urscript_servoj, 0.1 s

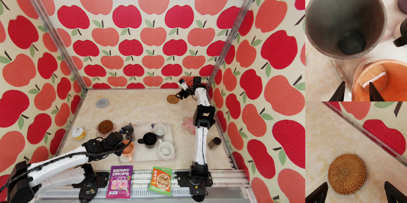R joints -9 151 142 -50 -39 -43, 616 -290 84, 48 56 -67, 73 -68 -5, 92. L joints -53 56 33 -37 -12 -20, 173 133 81, 46 -27 -85, -50 -87 1, 37. Camera -126 -50 868, 64 -1 -77, -1 -100 1
servoj([-0.1545, 2.6361, 2.4792, -0.8785, -0.6863, -0.7509]) # right
rq_move(2) # right
servoj([-0.9205, 0.9727, 0.5720, -0.6424, -0.2121, -0.3493]) # left
rq_move(153) # left

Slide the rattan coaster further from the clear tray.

servoj([-0.0706, 2.6688, 2.5063, -0.7653, -0.6182, -0.6294]) # right
rq_move(1) # right
servoj([-0.9030, 0.9905, 0.5411, -0.5909, -0.2056, -0.3237]) # left
rq_move(156) # left
